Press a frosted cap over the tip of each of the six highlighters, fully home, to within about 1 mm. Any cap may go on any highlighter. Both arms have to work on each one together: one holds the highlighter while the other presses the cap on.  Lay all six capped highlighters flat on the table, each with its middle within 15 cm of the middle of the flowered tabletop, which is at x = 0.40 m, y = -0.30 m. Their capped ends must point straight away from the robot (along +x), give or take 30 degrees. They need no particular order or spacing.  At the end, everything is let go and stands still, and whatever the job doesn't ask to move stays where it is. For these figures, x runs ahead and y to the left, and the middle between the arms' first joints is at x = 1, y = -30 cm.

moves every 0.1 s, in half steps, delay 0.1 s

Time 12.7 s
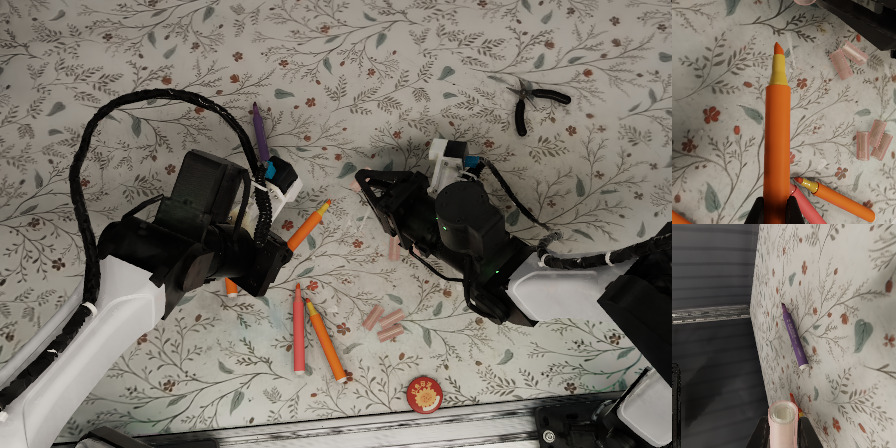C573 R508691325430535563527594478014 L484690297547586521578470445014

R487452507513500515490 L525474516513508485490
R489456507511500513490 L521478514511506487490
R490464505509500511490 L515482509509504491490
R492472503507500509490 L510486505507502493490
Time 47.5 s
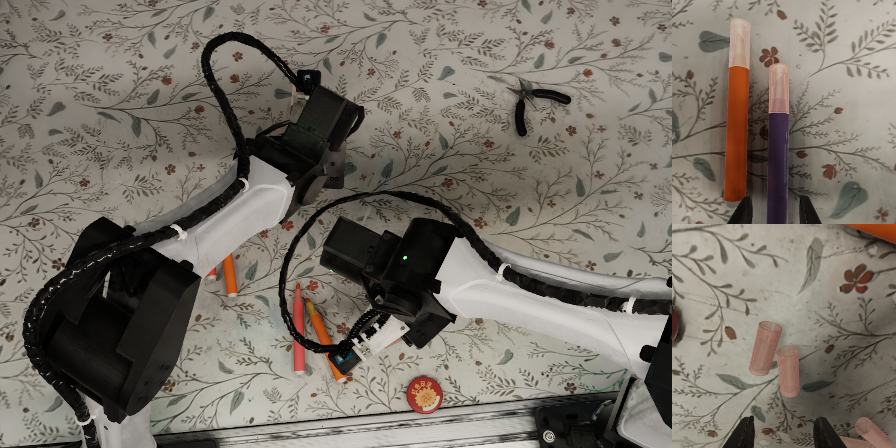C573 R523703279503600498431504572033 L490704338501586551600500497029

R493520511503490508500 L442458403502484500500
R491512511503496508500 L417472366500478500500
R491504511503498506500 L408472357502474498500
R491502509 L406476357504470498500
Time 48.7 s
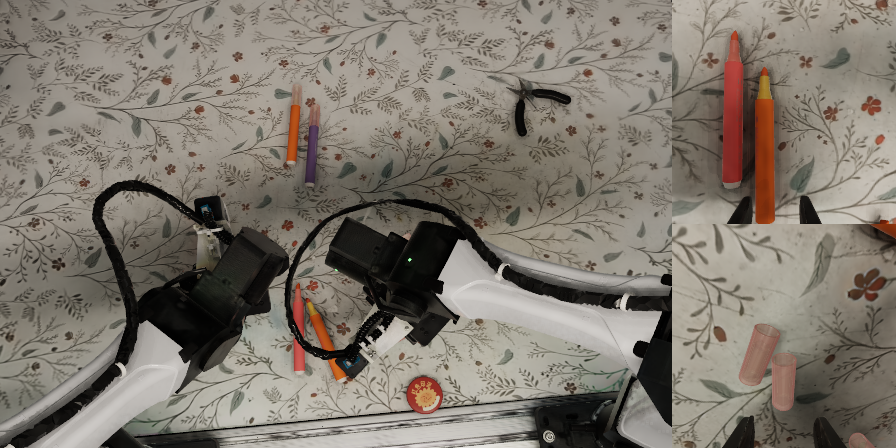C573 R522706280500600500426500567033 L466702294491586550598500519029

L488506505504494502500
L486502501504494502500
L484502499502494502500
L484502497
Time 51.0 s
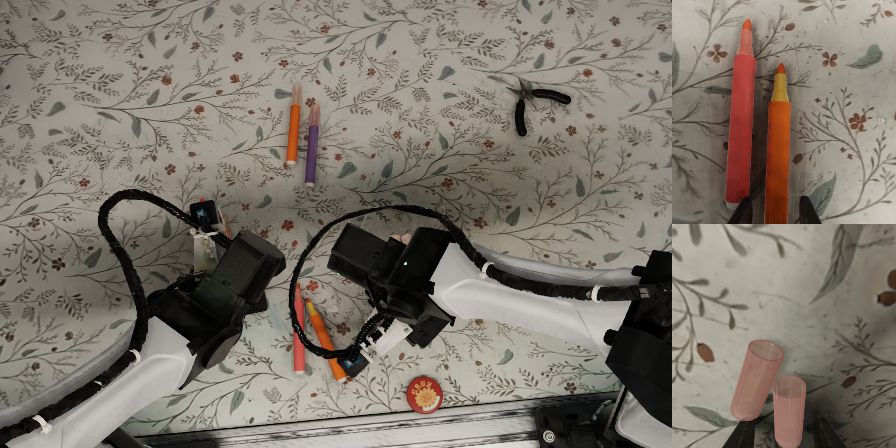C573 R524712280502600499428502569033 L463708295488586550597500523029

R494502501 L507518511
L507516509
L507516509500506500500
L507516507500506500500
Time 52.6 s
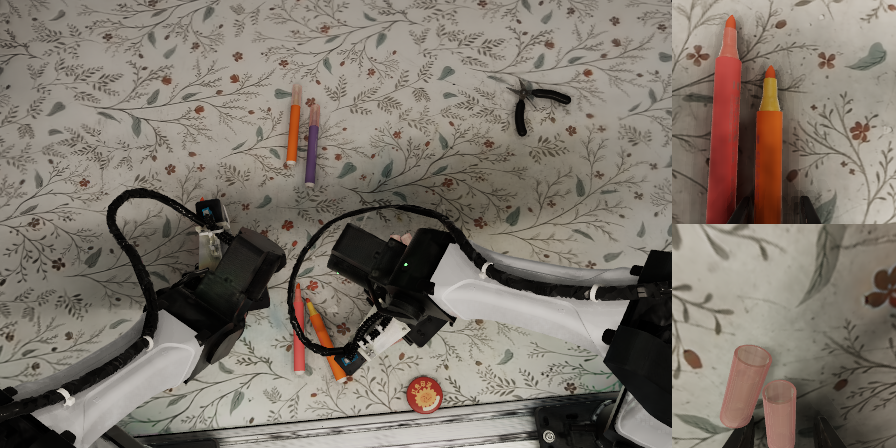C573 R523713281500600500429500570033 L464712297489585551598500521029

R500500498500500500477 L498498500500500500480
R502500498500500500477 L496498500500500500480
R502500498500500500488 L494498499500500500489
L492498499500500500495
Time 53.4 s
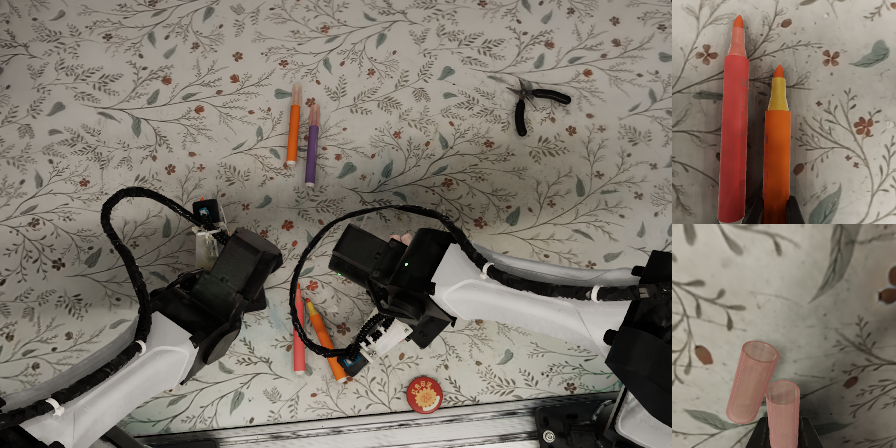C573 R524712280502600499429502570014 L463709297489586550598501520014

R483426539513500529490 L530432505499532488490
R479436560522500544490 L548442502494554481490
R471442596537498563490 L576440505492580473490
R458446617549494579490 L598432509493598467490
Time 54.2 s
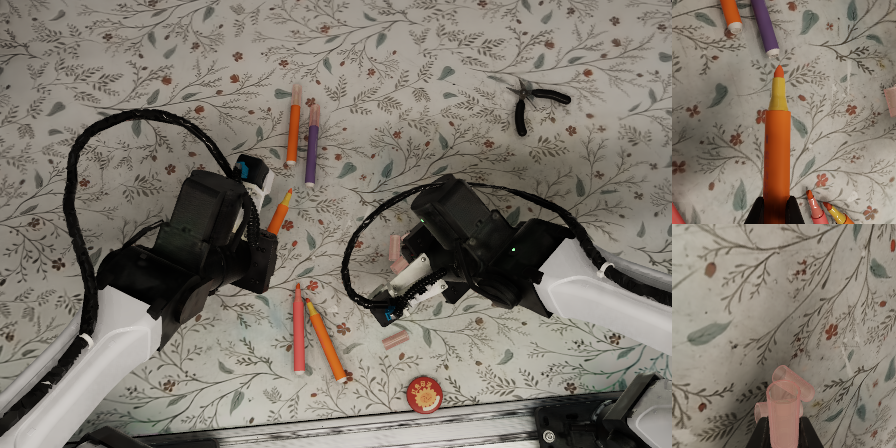C573 R524704302458586528443451566014 L480692301537585538590478463014

R404378658607490588490 L560468497498550480490
R411378645605494582490 L540472502499530486490
R422382606589496566490 L524476500501516490490
R432380570575498555490 L516476501503510492490
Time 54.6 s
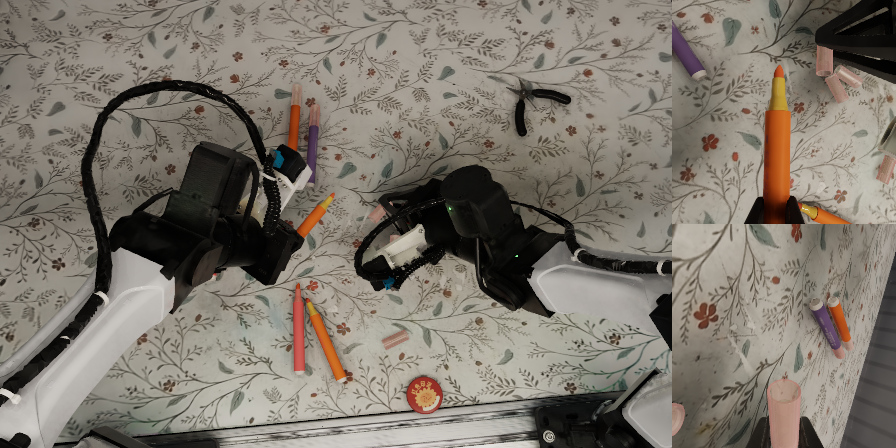C573 R515703319436557550461418543014 L488690301550583525577470444014

R442382539558498543490 L512478503503506494490
R456394520543500534490 L512478503503504494490
R469414513532500525490 L512478503503504494490
R481436512524502518490 L512478505503504494490
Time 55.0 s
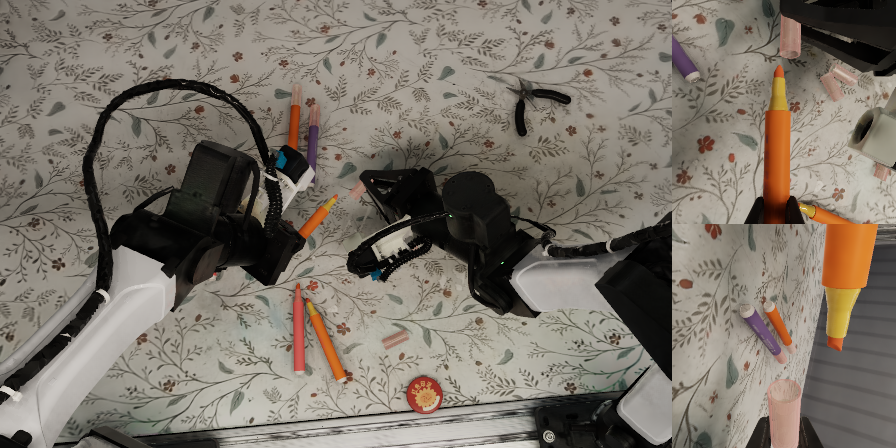C573 R508695324428536558473407525014 L488689301551583523576469442014

R489448515519504514490 L510482505503502494490
R491452515517504514490 L506488503
R489454513517504512490 L502494498
R489454513517502512490 L502496498
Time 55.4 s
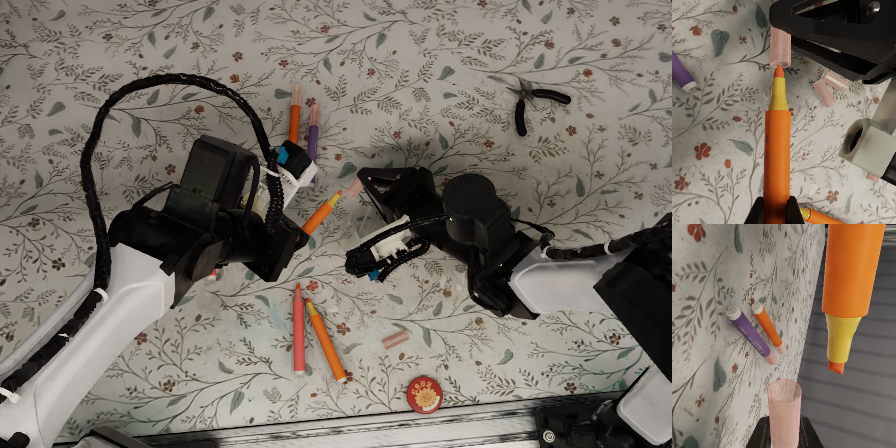C573 R508694324427534560475406522014 L489687302553581524574468441014

R489458511515502511490
R493464511511502509490
R493472507509500507490
R495480506506500505490
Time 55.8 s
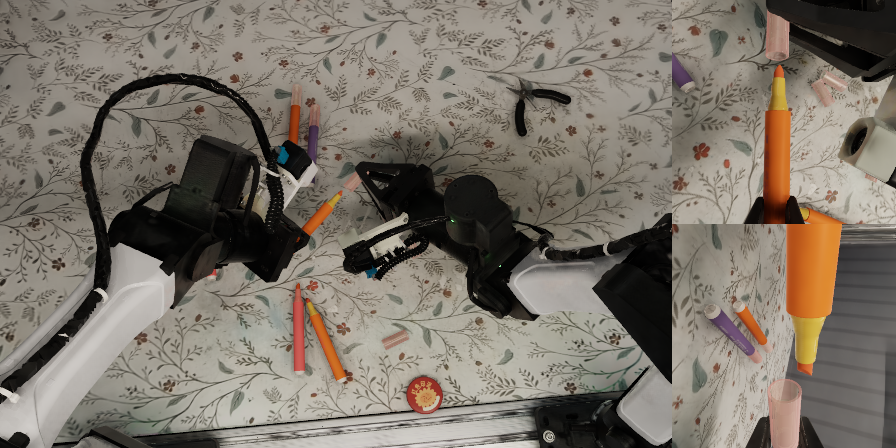C573 R507690325427529562478404518014 L489687301554581523574468441014

R496484504
R496490504
R496492502
R498492502
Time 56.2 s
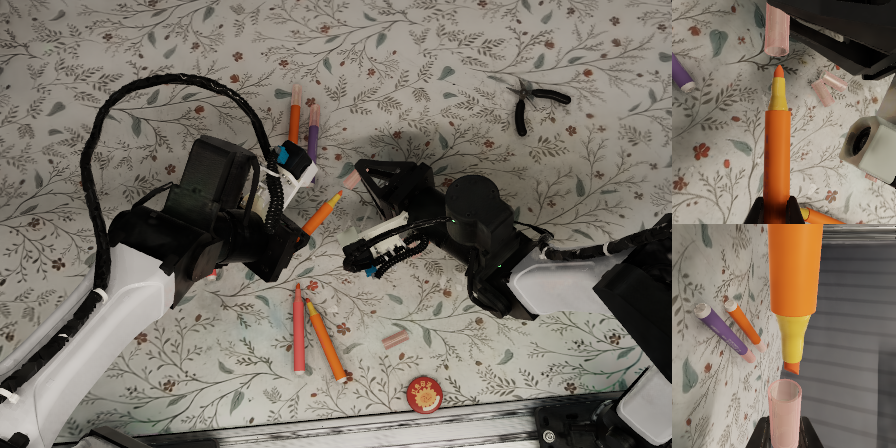C573 R507689326427527562479404517014 L489687301554581523574468441014

R498494502
hold
hold
hold
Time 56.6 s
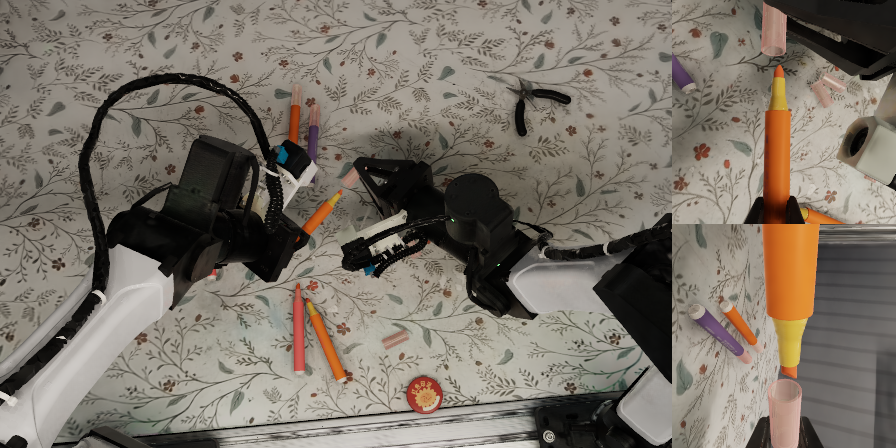C573 R506688326426526562479403516014 L490687301554581524574468441014

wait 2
R500500498
R500498496
R500498496
R500498496
R502504496
R502508496
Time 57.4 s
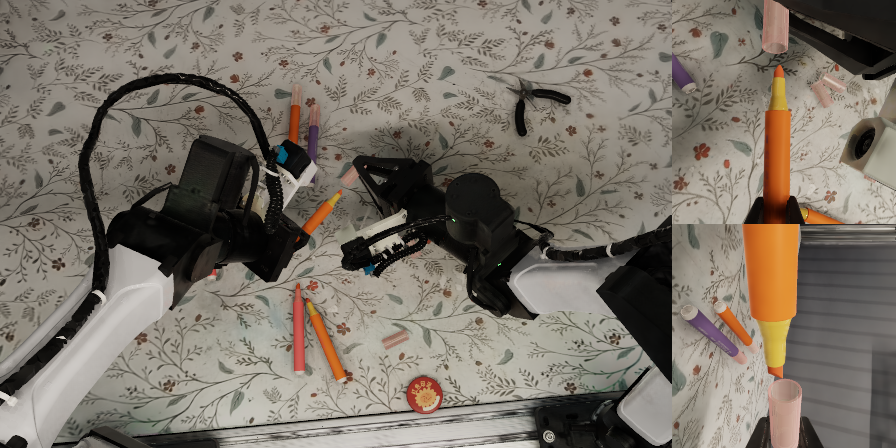C573 R506687326426525563480403515014 L490687301554581524574468441014

R502508496
R502508496
R502508496
R502508496
R502506498
R504504498
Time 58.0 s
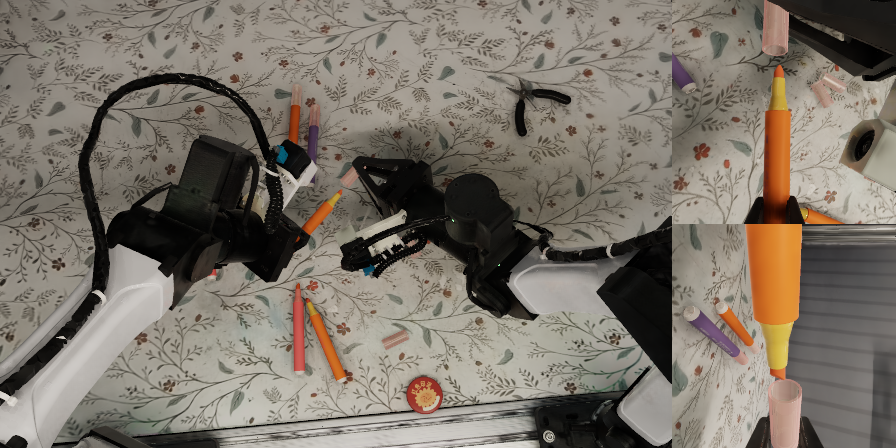C573 R506687326426525562480403515014 L490687301554581524574468441014

R502504498
R502504498
R502504498
R502504498
R502504498
R502504498
hold
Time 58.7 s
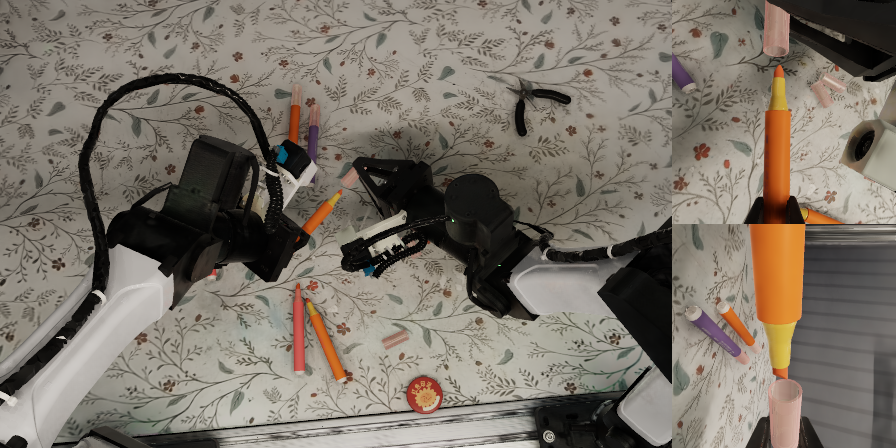C573 R506688325426526562479403516014 L490687301554581524574468441014

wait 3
R498500498 L496502502
R498500498 L494504503500500502490
R493500493 L496504502
R489500489 L496502502
R485500485502498500490 L498502502
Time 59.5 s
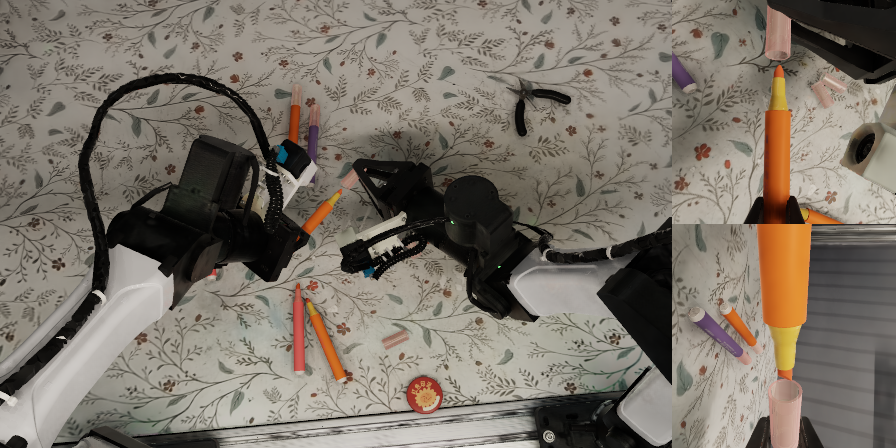C573 R506688325426526562479404516014 L489687302554581524574468441014

R483500482
R483500482
R484500480502498500490 L500500502502500500490
R478500474500494500490 L507490513506500497490
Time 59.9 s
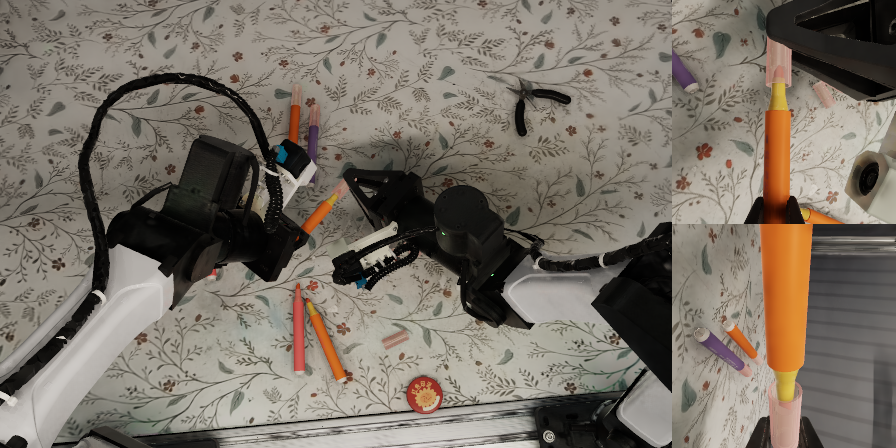C573 R503688321425526561479404516014 L489687302553581524575469441014

R471500465500490500490 L512480523512502495490
R459500446498478502490 L522460542523502488490
R446500427496466504490 L533440563536502483490
R433500400493452505490 L543416580548504476490
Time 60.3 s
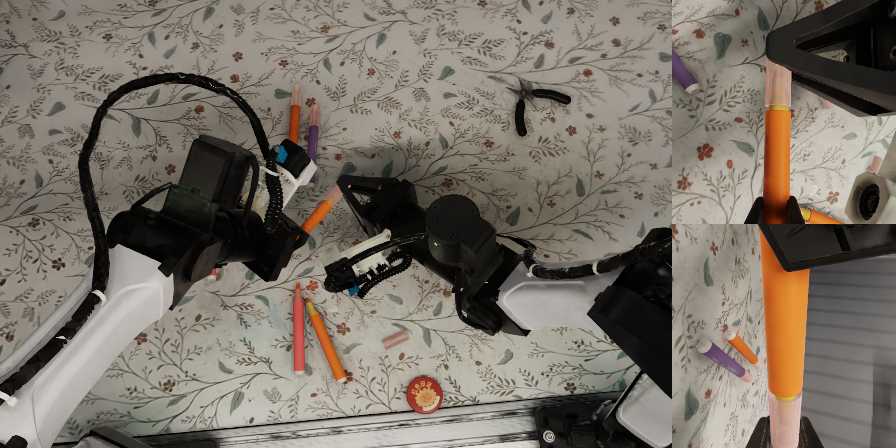C573 R501688319425526561479404516014 L489687302553581525575469441014

R419500374493440505490 L554390599559504471490
R415500368491434507490 L557380607565504468490
R412500358491428507490 L562370614569504466490
R412498358491428507490 L560370614569504466490
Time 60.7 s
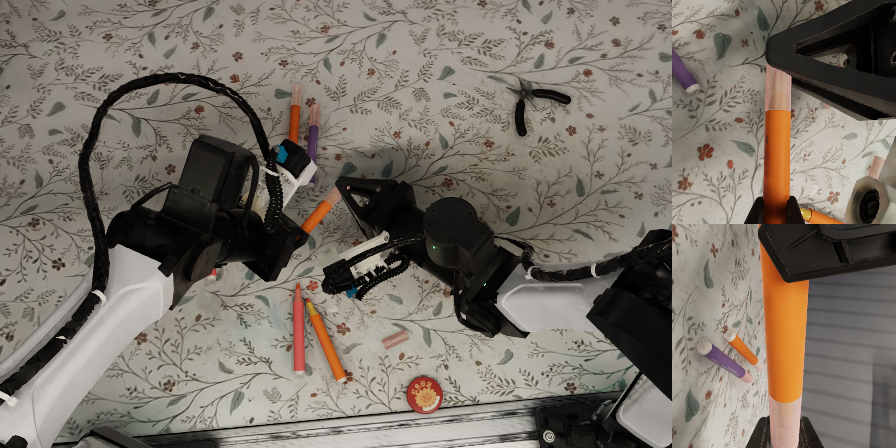C573 R501688319426526562479404516014 L489687302553581525575469441014

R414498360491428507490 L560370614569504466490
R414500360491428507490 L560370614569504466490
R414500360491428507490 L560370612569504466490
R414500360491428507490 L560370614569504466490
R414498360491428507490 L560370614569504466490
R414498360491428507490 L560370614569504466490
R414500360491428507490 L560370614569504466490
R435500398493448505490 L545406586550502474490
R455500438498468504490 L529444559532500483490
R479500470500486502523 L515472529515500491490
R500500502502502498523 L500500500500500500490
R502500502502502498519 L500502498498500500490
R512498519502508498500 L497508488494500503490
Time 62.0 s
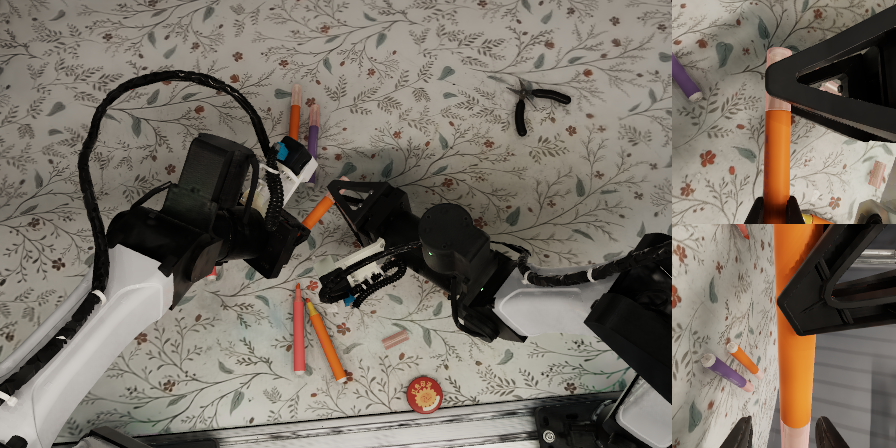C573 R499688316424526559478404515035 L490686303554580526574470440014

R528492500502508500500 L497506490494500501490
R546486482502506500500 L497506492
R553484469496504498500 L503512512497490506490
R545480468492502497500 L507520531499482510490
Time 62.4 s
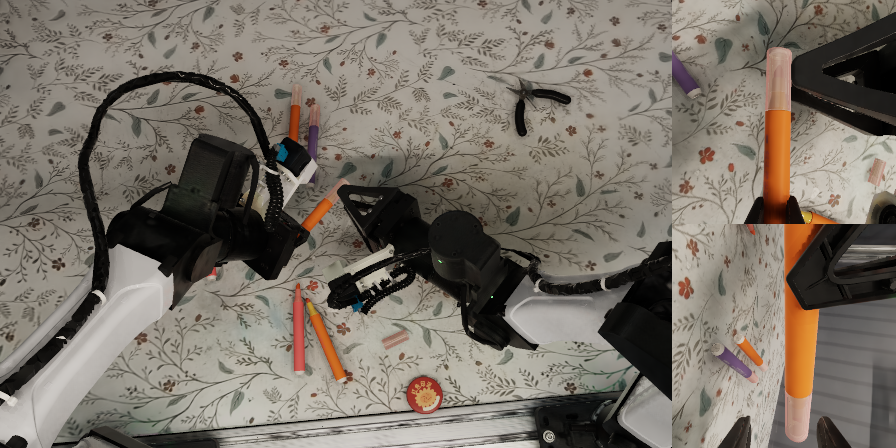C573 R503688314425527560478404516036 L489687303553581526575470441014

R534498459471502487500 L518536572502462518490
R529522446448500475500 L530544611508444525490
R533550423421504457500 L539544646516430527490
R535568403403506441500 L536542664521418530490
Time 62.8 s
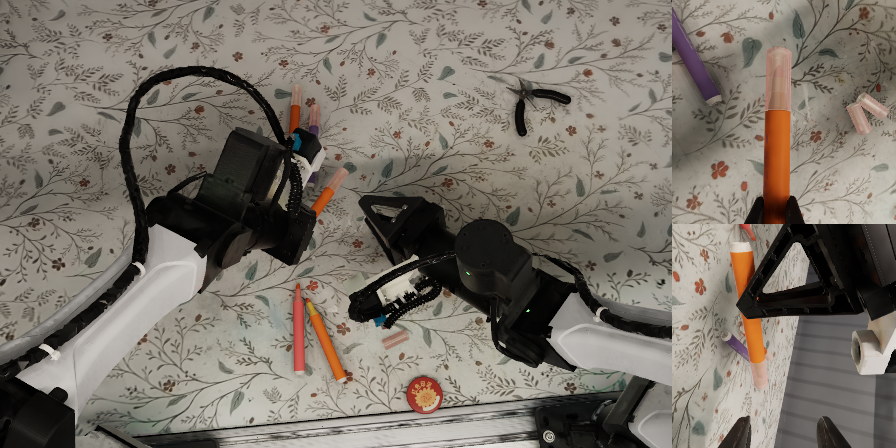C573 R509682307427536558476407527036 L492694311539586531586478453014

R542584383390514426500 L526538657524418528490
R562604371385524410500 L518536642524422528490
R576616362391532398500 L504534597518440520490
R588618361399538391500 L493534560513458515490
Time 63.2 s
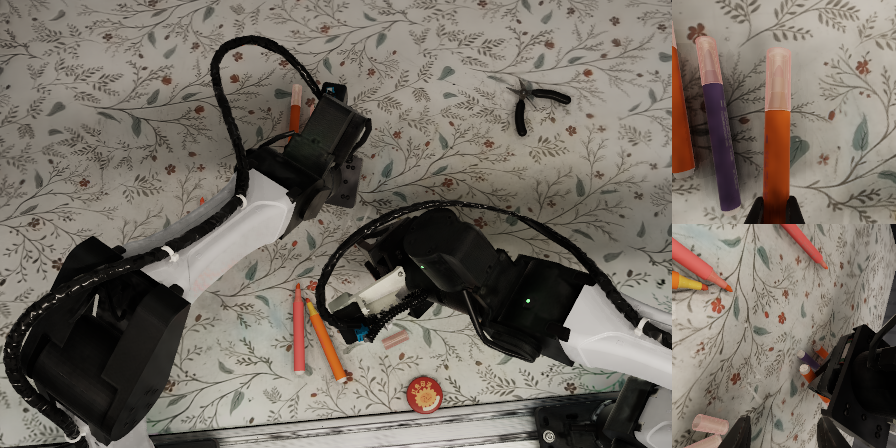C573 R508685293442574535457436564036 L499703333514587547598494483014

R595604380421538397500 L486538525507474511490
R595584398440536406500 L490538517505484507490
R578564431462526430500 L499532514506490503490
R560552455476518452500 L501530510506492503490
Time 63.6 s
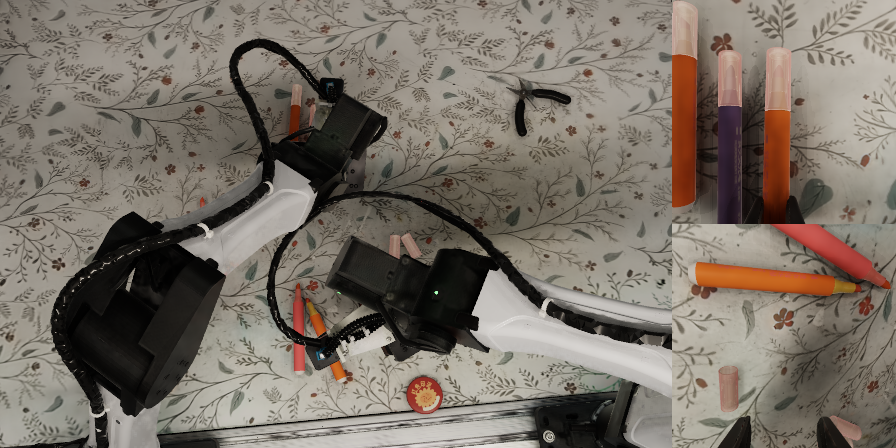C573 R514699277484598508452485586036 L498708337504586550600499494014

R544540476485510469500 L499526506504494502490
R531532485490506479500 L498524502502494504490
R525526488491502483500 L496524498500494504490
R525522488493500485500 L494524495499494506490
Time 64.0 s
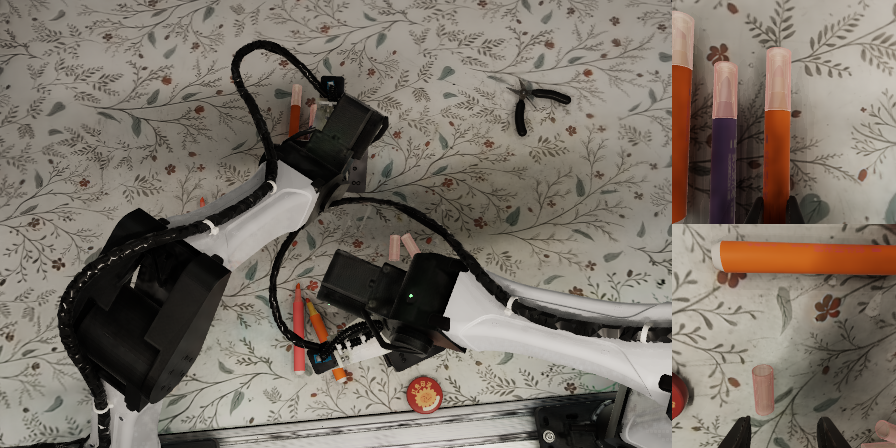C573 R518703274494600503456495590036 L499709339505585553600498495014

R525522488493498485500 L494524495499496506490
R525522488493498485500 L494524495497496506490
R525520488493498485500 L495522493498496504490
R523520488493498485500 L497514494
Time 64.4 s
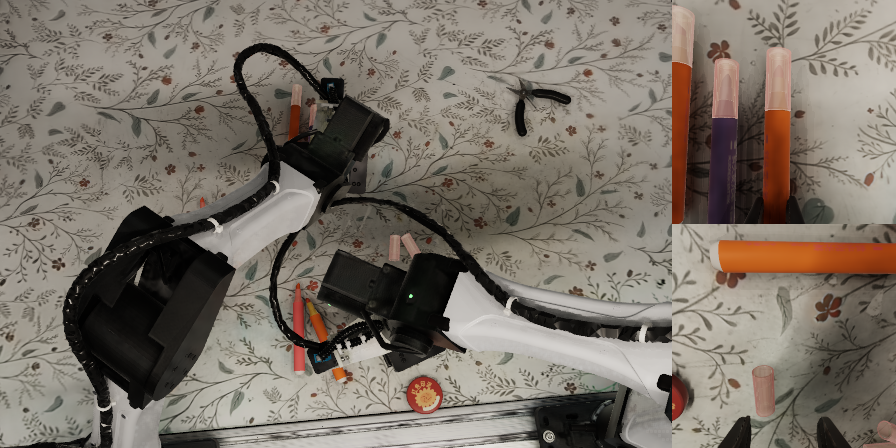C573 R518704274494600503457495590036 L498711339503585552600499496014

R523518490493498485500 L498504496
R519512492495498490500
R515504493497498492500
R508500495
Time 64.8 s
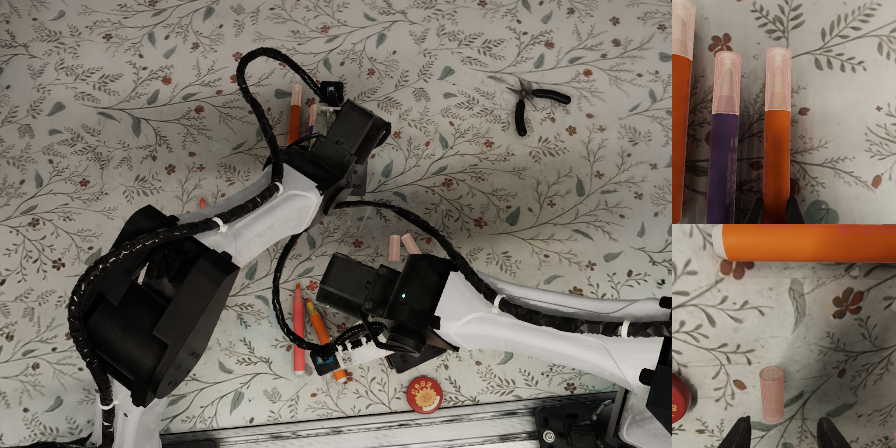C573 R520706273499600501457499590036 L498711339501585553600500498014

R504498498
R500498498
hold
R496498500
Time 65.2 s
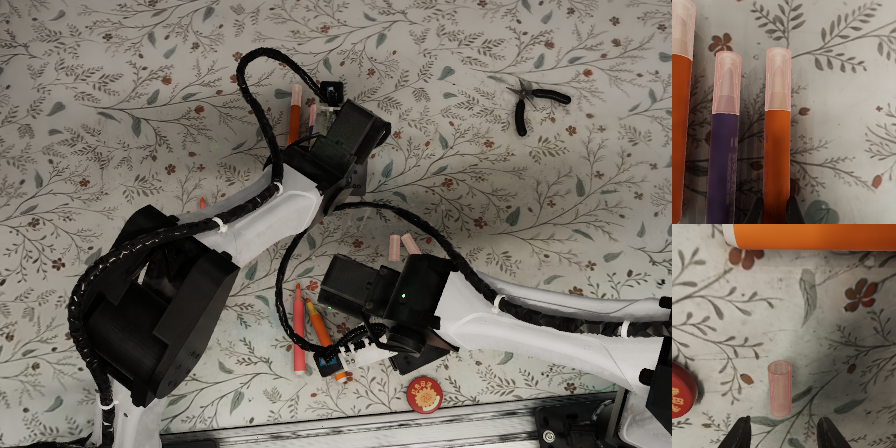C573 R521706273501600500456500590036 L498711339501585553600500498014

R496498502
R496498502
R496498502
R496498502
R496498502
R496498502
R496498502
R496498502
R496498502
R496498502
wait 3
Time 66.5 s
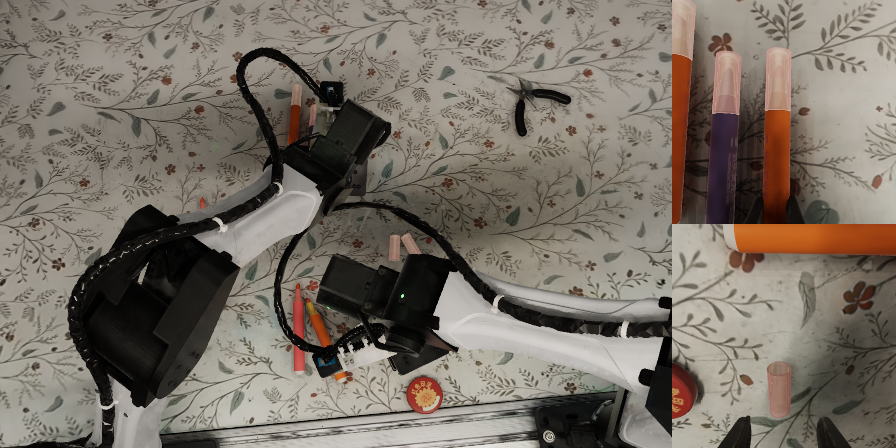C573 R521706273501600500456500590037 L498711339502585553600500498014

hold
R502512498 L500500498500500500516
R505524494500502502500 L500500500500500500516
R505534492 L500468500500500500514
R507542493 L504430502
R507538495 L504412502
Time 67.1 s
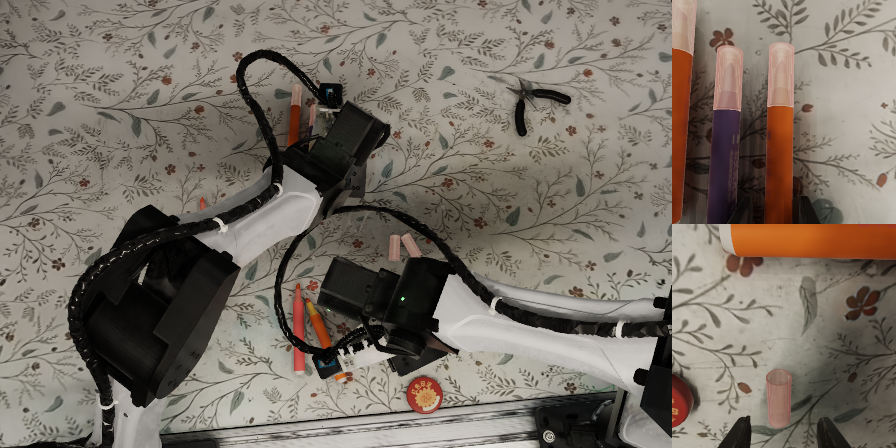C573 R521708272500600501456500590037 L497712338501585552600500498029

R504532496 L505396507
R502522496 L498396502507498495500
R504516496 L485408491509496493500
R506512497 L448428455508492495500
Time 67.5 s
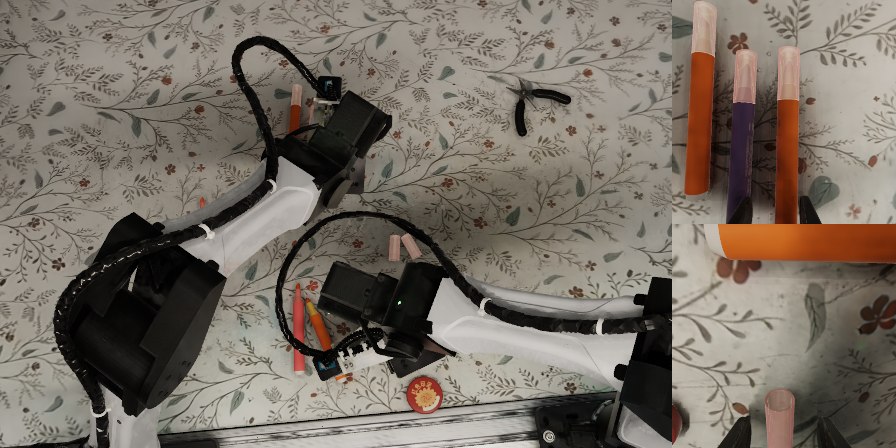C573 R520712272500600501456499590037 L496705336499587550600502498029

R510512495 L416446426506486497500
R510512495 L386456400506482497506
R512512495 L374454403510476495506
R508508495 L368458406515474493505
